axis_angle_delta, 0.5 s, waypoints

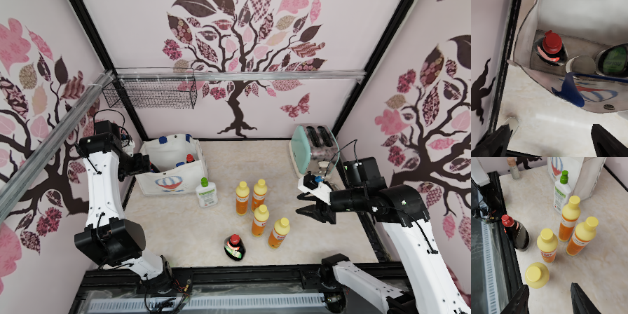R 149 -158 323, 25 72 -65, 94 -34 -1, 44. L 322 407 272, 34 6 -94, 22 -97 2, 79. Camera -107 49 856, 64 -2 -76, -3 -100 0

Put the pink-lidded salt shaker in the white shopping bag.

right position: 0.0 0.0 0.0; gripper: 4.5
left position: -5.1 3.0 -1.1; rotation: 0.16 -0.87 -0.46 6.7; gripper: 8.0
